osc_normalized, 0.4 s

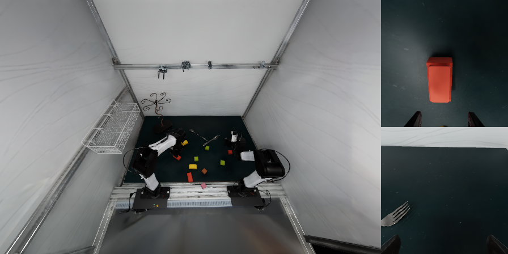R 401 -304 78, 90 4 -43, 4 -100 -2, 93. L 264 158 68, 1 -1 -100, 82 -58 1, 52. Camera -133 65 886, 64 -1 -77, -2 -100 0

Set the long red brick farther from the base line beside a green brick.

[0.000, 0.000, 0.000, 0.000, 0.000, 0.000, -1.00, 0.010, 0.010, -0.001, -0.008, 0.000, 0.003, -0.15]
